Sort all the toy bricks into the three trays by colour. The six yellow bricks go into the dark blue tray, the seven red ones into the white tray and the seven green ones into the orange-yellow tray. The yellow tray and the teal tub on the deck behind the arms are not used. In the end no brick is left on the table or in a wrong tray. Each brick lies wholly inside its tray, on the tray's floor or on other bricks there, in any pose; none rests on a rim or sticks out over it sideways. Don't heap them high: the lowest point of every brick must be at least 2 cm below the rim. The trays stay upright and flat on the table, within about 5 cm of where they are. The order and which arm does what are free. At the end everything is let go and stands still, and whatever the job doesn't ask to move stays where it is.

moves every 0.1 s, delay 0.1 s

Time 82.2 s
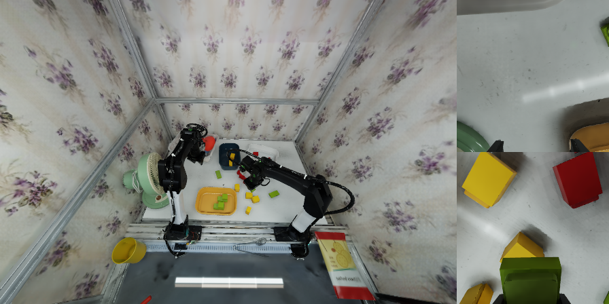C549 R534689344494600506578501563031 L453678381501600499596499472043

R453493489502481506490
R452493490503481506490
R451493490503481507490
R450493491504481507490
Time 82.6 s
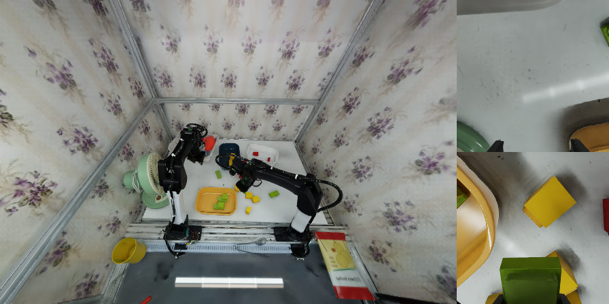C549 R521689341491599507564500577031 L453678381501600499596499472043

R450493491504481507490
R449493491504480507490
R450493491504480507490
R450493491504481506490
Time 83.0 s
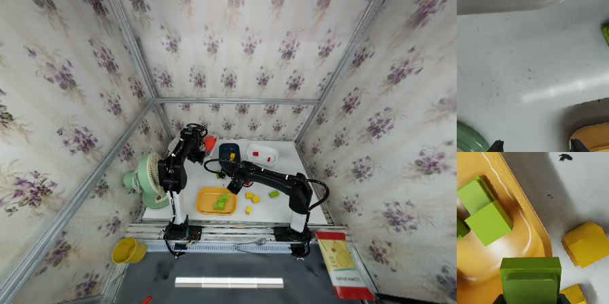C549 R507690340486599509549499587030 L453678381501600499596499472043

R450493490505481506490
R450493489505481506490
R452496489505482505490
R453499490505482505490
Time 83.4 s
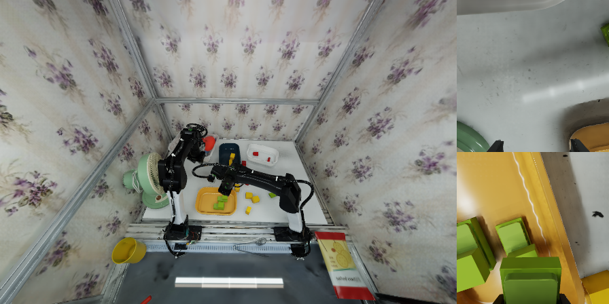C549 R493689337481598510532496595031 L453678381501600499596499472043

R455507491504484504490
R458514491504484503490
R463522492504485503490
R467527493504486503490
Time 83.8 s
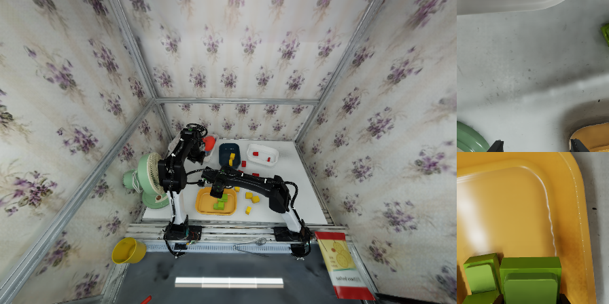C549 R481695335479597510517494598031 L453678381501600499596499472043

R474529495504489503490
R479531497503491504490
R485526498502494503490
R489523497501496503490
